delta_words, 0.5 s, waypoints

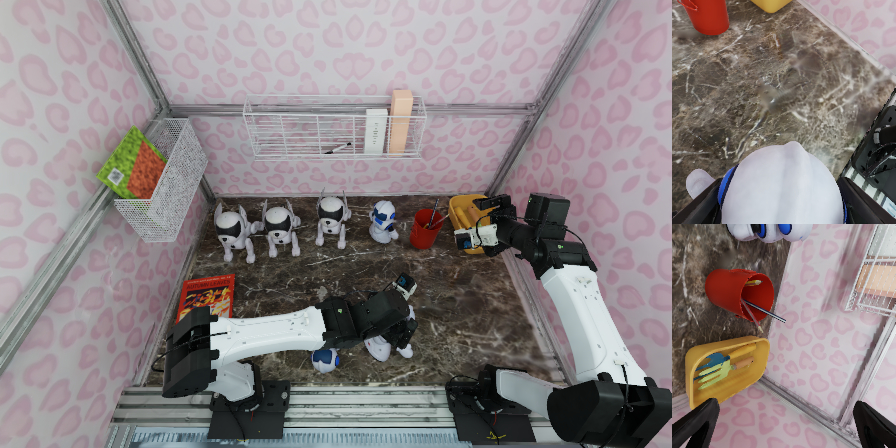R 368 591 475, -20 55 81, -25 -83 50, 96. L 146 699 264, 61 69 39, 67 -20 -71, 77. Camera 884, -1 79 62, 100 1 0

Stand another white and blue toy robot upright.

R right 0 tipaway 0 open 1 L left 7 up 32 near 12 tipaway 13 cw 9 tipright 23 close 22
